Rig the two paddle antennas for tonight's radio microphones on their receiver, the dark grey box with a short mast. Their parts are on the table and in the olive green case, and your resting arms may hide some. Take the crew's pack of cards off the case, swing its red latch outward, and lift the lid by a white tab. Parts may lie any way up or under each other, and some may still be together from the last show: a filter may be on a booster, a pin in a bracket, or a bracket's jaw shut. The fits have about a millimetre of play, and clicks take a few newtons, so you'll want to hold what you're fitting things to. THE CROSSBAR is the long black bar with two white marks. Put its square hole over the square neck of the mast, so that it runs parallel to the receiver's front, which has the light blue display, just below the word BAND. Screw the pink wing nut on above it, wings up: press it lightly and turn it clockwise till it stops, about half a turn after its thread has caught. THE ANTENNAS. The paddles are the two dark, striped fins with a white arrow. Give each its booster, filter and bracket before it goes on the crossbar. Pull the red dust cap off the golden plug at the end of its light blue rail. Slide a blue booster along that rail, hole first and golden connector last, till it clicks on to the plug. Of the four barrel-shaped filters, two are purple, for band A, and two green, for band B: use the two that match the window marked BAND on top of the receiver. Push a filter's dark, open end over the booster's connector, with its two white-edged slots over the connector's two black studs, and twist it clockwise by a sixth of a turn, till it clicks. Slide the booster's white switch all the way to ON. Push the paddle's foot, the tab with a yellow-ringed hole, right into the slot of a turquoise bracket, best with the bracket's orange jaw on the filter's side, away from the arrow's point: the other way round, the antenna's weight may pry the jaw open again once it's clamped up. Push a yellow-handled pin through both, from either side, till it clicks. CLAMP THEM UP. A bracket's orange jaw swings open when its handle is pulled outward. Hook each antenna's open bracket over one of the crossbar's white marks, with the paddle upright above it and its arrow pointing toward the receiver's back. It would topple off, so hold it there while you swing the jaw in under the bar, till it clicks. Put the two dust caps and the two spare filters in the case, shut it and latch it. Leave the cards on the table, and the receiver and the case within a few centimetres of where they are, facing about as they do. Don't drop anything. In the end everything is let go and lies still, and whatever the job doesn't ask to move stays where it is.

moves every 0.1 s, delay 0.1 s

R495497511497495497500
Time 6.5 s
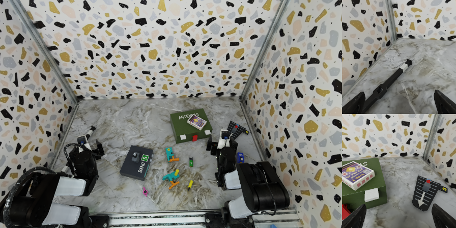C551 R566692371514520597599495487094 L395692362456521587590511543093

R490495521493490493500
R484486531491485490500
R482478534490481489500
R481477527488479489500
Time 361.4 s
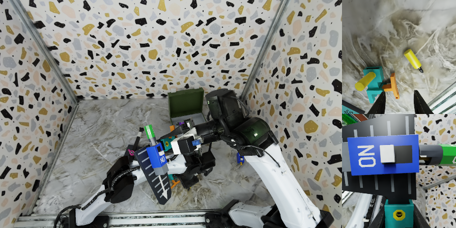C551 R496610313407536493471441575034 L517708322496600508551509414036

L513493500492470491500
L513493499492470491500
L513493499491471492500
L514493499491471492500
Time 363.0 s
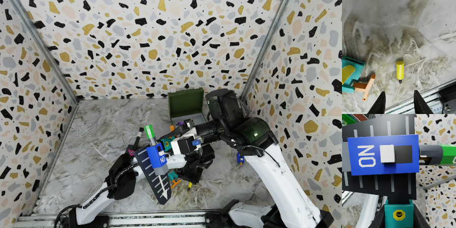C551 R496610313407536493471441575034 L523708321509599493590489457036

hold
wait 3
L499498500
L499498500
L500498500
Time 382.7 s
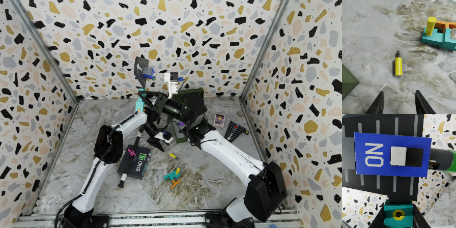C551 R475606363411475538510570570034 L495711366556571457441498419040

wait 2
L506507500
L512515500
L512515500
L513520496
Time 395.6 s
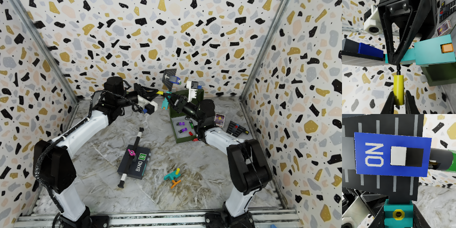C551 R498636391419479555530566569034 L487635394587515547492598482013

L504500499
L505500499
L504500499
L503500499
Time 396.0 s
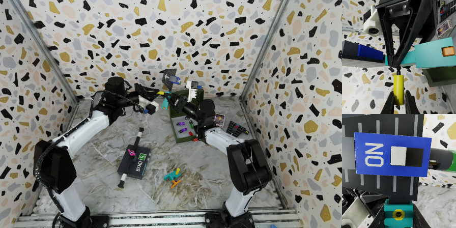C551 R498636391419479555530566569034 L488635394587515547492598482013

L502500499
L502500499
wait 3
L502500499
L502500499
L503500499
L503500499
L503500499
L502500499
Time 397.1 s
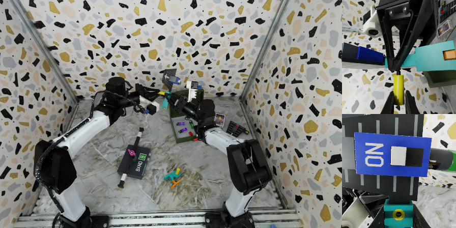C551 R498636391419479555530566569034 L489635394587515547492598482013

L502500499
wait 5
R500501500 L504500498500501499490
R499501500 L506500496500502499490
R498502499 L508500494500503499490
R498503499499499500490 L509500493500504499490
R498504499 L507501494500504499490
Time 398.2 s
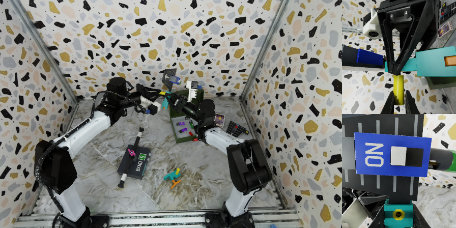C551 R498635391419478555529566570034 L490635393587515547493598482013

R497505499 L509501492499504499490
R496506499 L511501491499505499490
R497506500 L510502492500505499490
R497507500498499499490 L512501490500506499490
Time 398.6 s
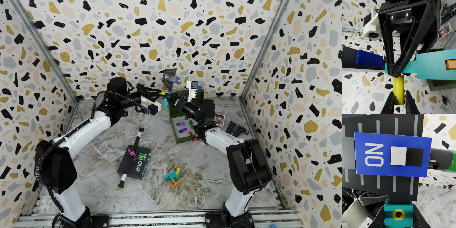C551 R498635391419478554529565570034 L491634393587515547494598481013

R496508500498499499490 L514501488500507499490
R496508500497498499490 L514502488500507499490
R497508500497499499490 L514502488500507499490
R497508501497499499490 L514501488500507499490
R497508500497499498490 L514502489500506499490
R497508501497499498490 L514502489500506499490
R497508501497499499490 L513501489500506499490
R497507500 L512501489500506499490
R497507500 L511501489499506499490
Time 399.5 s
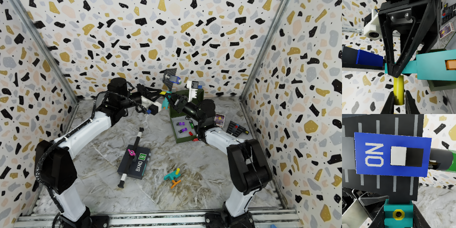C551 R498635391419478554529565570034 L491634393587514547494598482013

R497507500 L511501490499506499490
R497507500 L511501490499506500490
R497507500 L511501490500506500490
R497507500 L511501490500506500490
R497507500 L511501490500506500490
R497507500 L511501490500506500490
R497507500 L511501490500506500490
R497507500 L511501490500506500490
R497507500 L511501490500506500490
R497506500 L509501492500505500490
R498505500498499499490 L506500494500504500490
R499504500499500499490 L504500496500502500490
R499503500 L502500498
R500502500500500500490 L500500499500500500490
L500500499500500500514
L501500499500500500514
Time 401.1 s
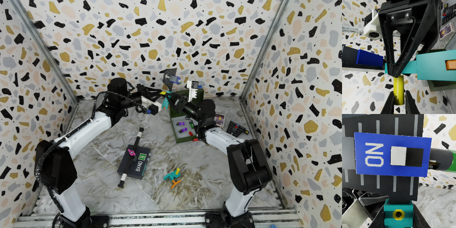C551 R498635391419478554529565570034 L491634393587514547495598482013

L500500499500500500511
R500498499 L488502511499495501500
R499497498 L484502513499494501500
R499497498 L484502513499494501500
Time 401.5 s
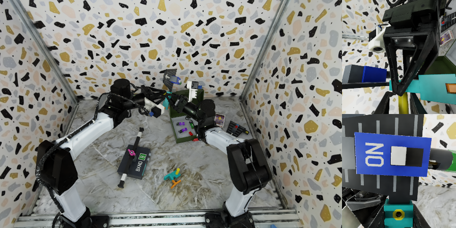C551 R498636392419479555529566569034 L496634389590512542495598483025

R499497498 L485502513499494501500
R499497498 L487502511499495501500
R500497499 L488503510499495501500
R502497499 L490503509499495501500
R502498500 L494502506499496501500
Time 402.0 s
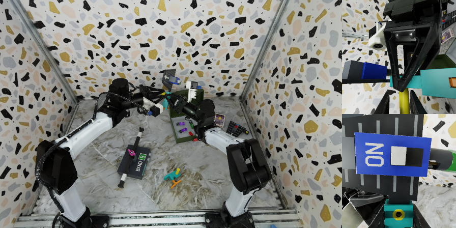C551 R498636391419479554529566569034 L494634391589512543495598483025

R502497500 L497502504499497501500
R502497500 L498502503
R502498500 L499502502
R502499500
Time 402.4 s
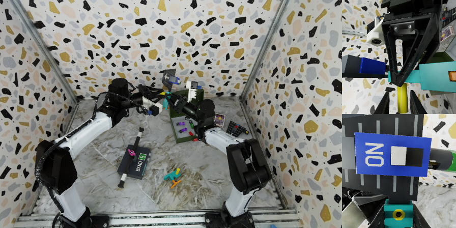C551 R498636391419478554529566570034 L493634392588513545495598482025

R501499500
hold
hold
hold
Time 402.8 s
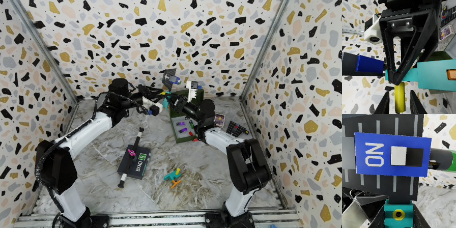C551 R498635391419478554529565570034 L492634392588514546494598481025

L490498494
L479496489
L475495486495499497540
L477490484491499494540
L488489485485499490540
L495494488480499488529
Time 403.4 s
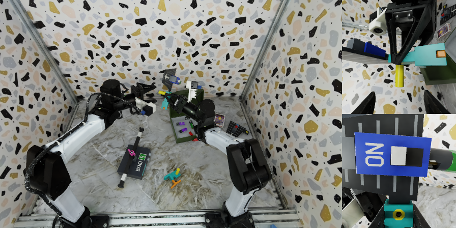C551 R498635391419478554529565570034 L484633390586514549498597476069

L499499492476498487520
L499501494474497487506
L499500494474496486500
L498497494474494485500
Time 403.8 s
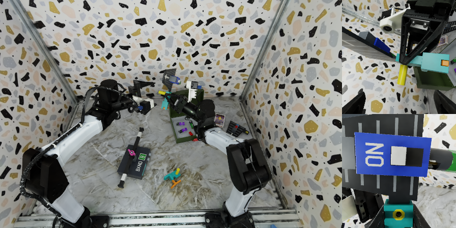C551 R498635391419478554529565570034 L484632389586514549510589457092

L499496495475494485500
L499496495475493485500
R504497498506501495490 L499497496475493485500
R508494497513503491490 L500497496475493485500
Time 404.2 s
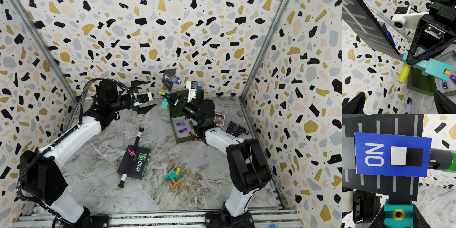C551 R498635391419478554529565570034 L482631389584514553526574438092

R514496498518505487490 L501497496475494484500
R521498499521507485490 L502497495475494484500
R528506501520509485490 L502497495477494485500
R531513502518510485490 L503496495479495486500
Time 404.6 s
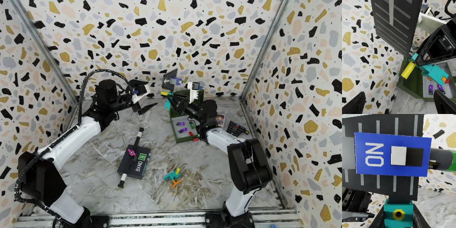C551 R501638392419480555539552576034 L481631389582515555541552425092

R527510500515509488490 L503496495483496488500
R527510500514509490490 L503496495484496488500
R528512500513509490490 L503495495484495488500
R526511501511508492490 L503495495486496489500
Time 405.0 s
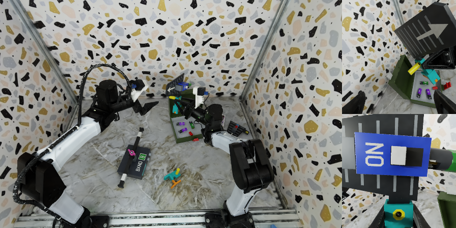C551 R510646394422484561552539576034 L481631389580516557551532420092

R528514501510508492490 L503495495486496489500
R528518501509508492490 L503496496485495488500
R526520501507507492490 L503496495486496489500
R527524501505508492490 L504496495486496488500
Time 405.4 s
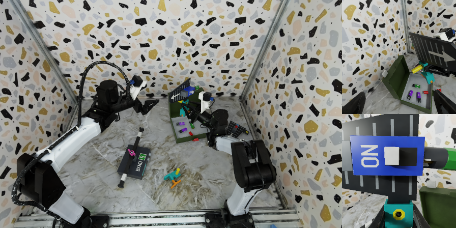C551 R519653394427486567561530573034 L482631389579517559558514419092

R528526500504508492490 L504496495485495488500
R525523499504507493490 L504496495487496489500
R527525498504508493490 L504496495486496489500
R528526497504509492490 L503496496486495488500
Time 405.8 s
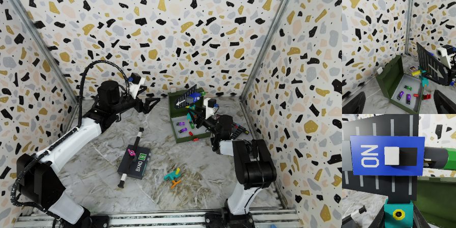C551 R528662394431491572569524568034 L482631388577518561562495422092

R526523496504508493490 L503495496488495489500
R528523497504511492490 L504494496487495488500
R530524497505513491490 L504494495487495487500
R528521497505513492490 L504495495488496488500
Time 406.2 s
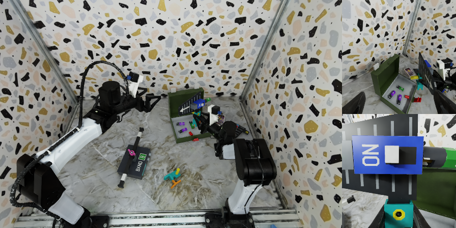C551 R535671392437495578576518563034 L483631388576519563565477428092

R527520502505517491490 L505495496487495487500
R524516506506520489490 L505495496485494486500
R510503515508524490490 L506496496482493484500
R497491523509526491490 L506496496481492483500
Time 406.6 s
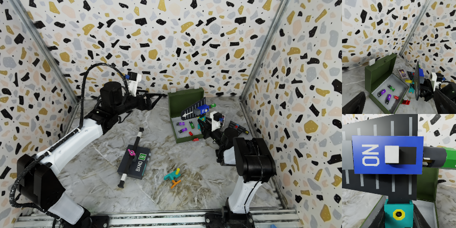C551 R542679391449499586586510550034 L484632388574519564565457437092

R481478524510523495490 L506495497483492483500
R478468524510520499490 L506494497484492483500
R487468523509518501490 L505493497488493486500
R488469519507518503490 L505494497488493486500
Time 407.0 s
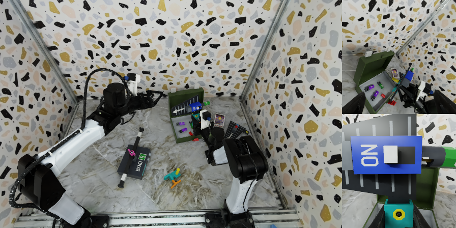C551 R533676396463495593593501537034 L485633388572521567562437453092

R484471515505517505490 L505495497488493486500
R482474512504514505490 L505495497490494488500
R478470508504513506490 L505495497489494487500
R479468505504514507490 L505496497488494486500
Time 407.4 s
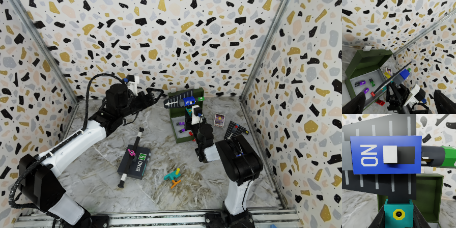C551 R525669399474489596597501526034 L486633387569521569556424467092

R481470504504513506490 L505496498490494488500
R480468500504512507490 L506496498490494488500
R484469498503512507490 L505496498491494488500
R486470497503511507490 L505496498492495489500
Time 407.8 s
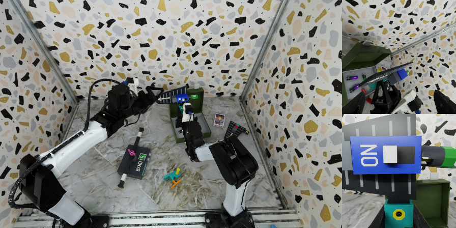C551 R515664399483487598598504518034 L487633387567522571548415481092

R488471496503509507490 L505496499493496491500
R496474498503507506490 L506497499491495488500
R502478500503506505490 L508497499488493485500
R504479501503504504490 L510498499486492482500
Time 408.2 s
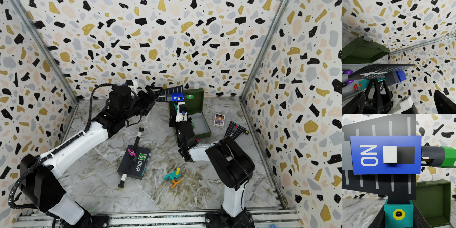C551 R511661397490487599599507511034 L488634387565523572540408493092

R503479501504503504490 L511498501485491481500
R500478501504501504490 L510499504488492485500
R500477500505501504490 L510499508492494489500
R499479500504500504490 L511500510495496493500
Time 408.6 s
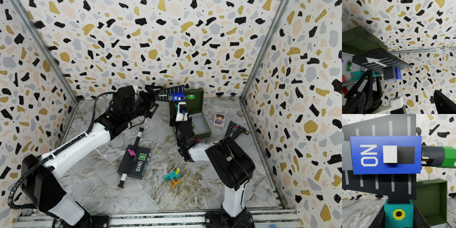C551 R512661398493487599599507508034 L490634386563523574524403509092

R500484499503500503490 L511500511497497495500
R499490498502499502490 L512500510498498496500
R499497499 L511499508499499497500
L510498506
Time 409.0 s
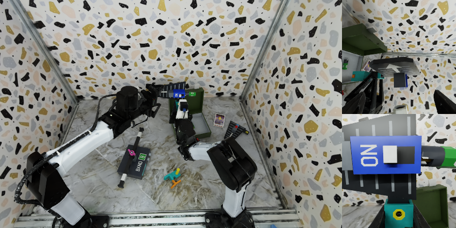C551 R512656398494483598599510508034 L492635388561524576519403515092

R499503500 L508498504
R499503500 L508497503
R499502500 L508497502
R499502500 L508497502
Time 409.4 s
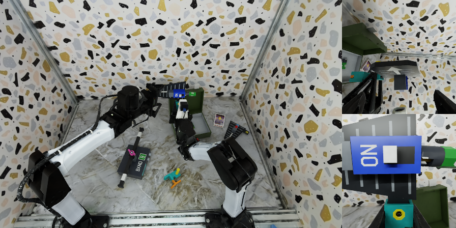C551 R512655398494483598599510508034 L492635389561524576517403517092

R500502500 L506499502
R500502500 L503499502
R500502500 L501498502
R500502500 L501496501
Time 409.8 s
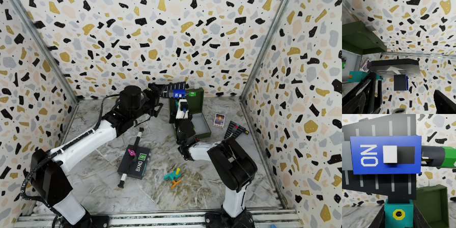C551 R512655398494483598599510508034 L494635389561524575517403517092

R500502500 L500496500
R500502500 L500497500
R500502500 L500498500
R500502500 L500498500
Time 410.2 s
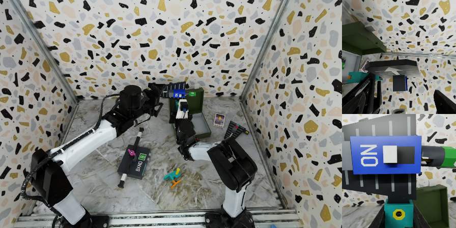C551 R512655398494483598599510508034 L494635390561524576518403516092

R500502500
R500502500
R500502500
R500502500
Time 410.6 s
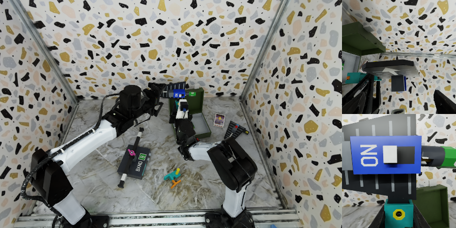C551 R512655398494483598599510508034 L494634390561523576517403515092

R500502500
R500502500
R500502500 L503504507499501494500
R500502500 L505507513498501490500
L506511516497502489500
L508514515495502492500
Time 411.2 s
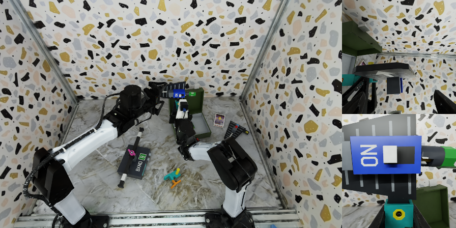C551 R512655398493483598599510508034 L495634391562519576513402513092

L506511513496501494500
L506506510497501496500
L505499506498501496500
L504494506499501496500
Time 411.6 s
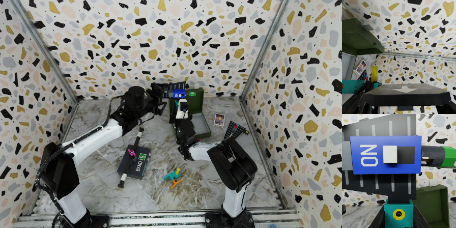C551 R512656398493483598599510508034 L497639395563519575510402517092

L505494506499501496500
L506497508499501497500
L507501508
L505502505
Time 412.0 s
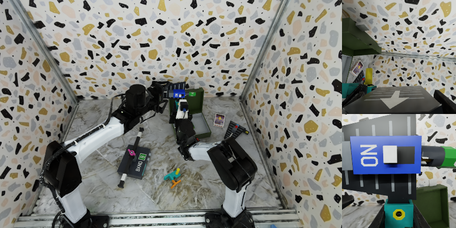C551 R512656398493483598599510508034 L499637397563518575509402516092

L504500503
L502499501
L501498501
hold
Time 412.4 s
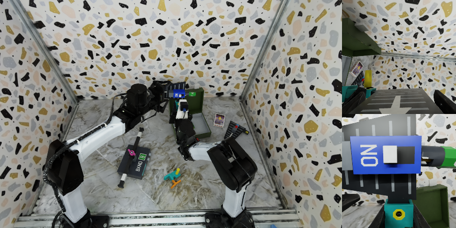C551 R512656398493483598599510508034 L499637398563518575509402516092

hold
L502500500498501498460
L501501500499501499460
L500501501499500499460
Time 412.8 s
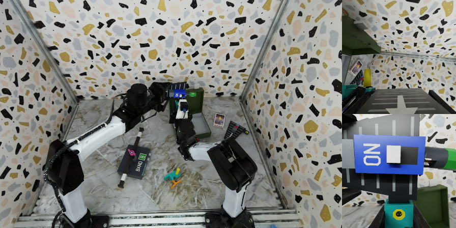C551 R512656398493483598599510509034 L500637398564518575508402517076

L500500500500500500460
L500500500499500500460
hold
hold
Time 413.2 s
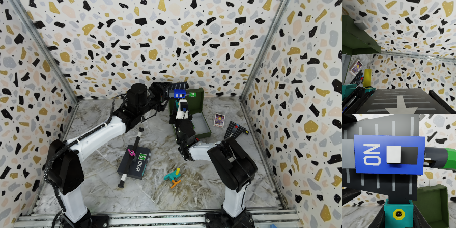C551 R512656398494483598599510508034 L500637398564518575508402517076

hold
hold
L500500500500500500514
L500500500500500500513
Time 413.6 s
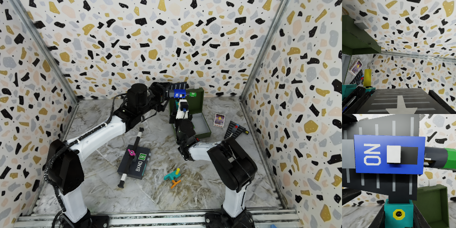C551 R512656398494483598599510508034 L500637398564518575508402517076

L499500500500500500512
hold
L499502500
L499502501
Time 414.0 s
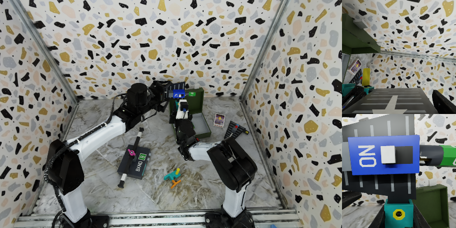C551 R512656398494483598599510508034 L500637398565518574507402517088

L499502503
L499502504
L499502506
L499501506
L499501504
L499501502
L499501502500500501460
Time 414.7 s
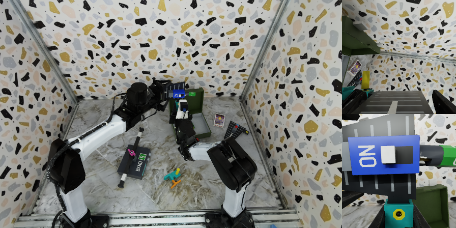C551 R512656398493483598599510508034 L500637399564518575507402517088

L499501501500500501460
L499498502501500500460
L499498502501500500460
L499498502501500500460
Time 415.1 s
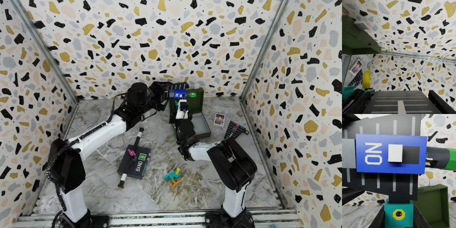C551 R511656398493483598599510509034 L500638399565518574507402518077

L499498501
L499498501
L499498501
L499498501
L499498501
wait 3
R501500500500501500514
R501499500500501500514
R500500500500501500513
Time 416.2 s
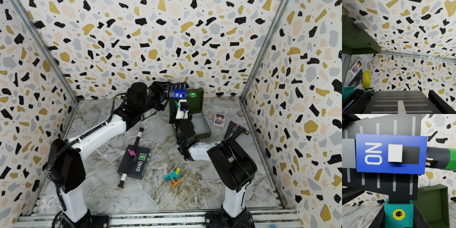C551 R511656398493483598599510509040 L500638400565519574508402518077

L501497499
L502494497
L502494497
L502494497
L502494497
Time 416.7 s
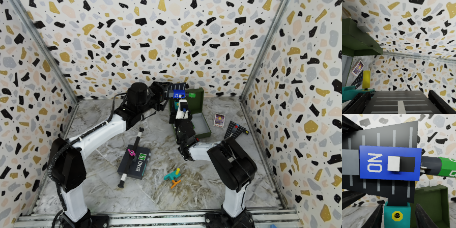C551 R511655398493482598599510509046 L499639400564519574508402518077

L501494497
L500494498
L499494499
L500495499
L500495498
L499495499
L500495499
L500495499
L499495499
L500495499
L499495499
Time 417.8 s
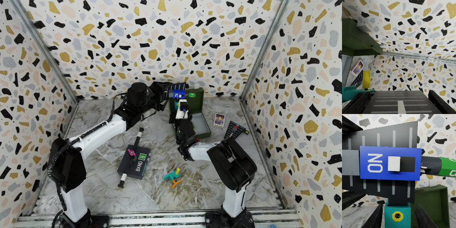C551 R511655398494482598599510508046 L499639400564519574508402519077

L500496499
L500496499
L499496499
L499497499
L500497499
L500498499
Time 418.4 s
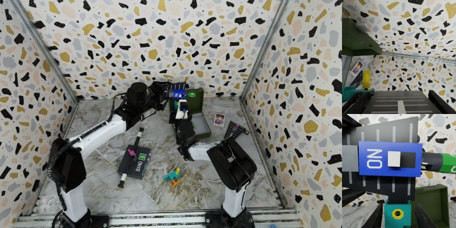C551 R511656398494483598599510508046 L499639400565519574507402518077

hold
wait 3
R501502489
R501504478
R502505464501497500526
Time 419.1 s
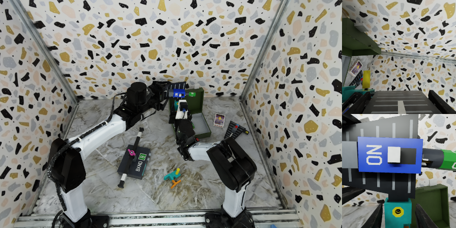C551 R511657397493483598599510508046 L499638400565518574507402518077

R505499454502496501526
R508487459505497503514
R506476461508491505500
R503475462509484504500
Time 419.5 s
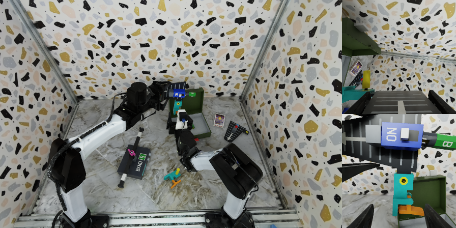C551 R510660386488486598599508513072 L499638400565518574507402518077

R500478461509478502500 L493494493501504503490
R494476461510474502500 L486487486502509506490
R492478464509473502500 L478481476504514509490
R492481466508474502500 L474481470504517511490
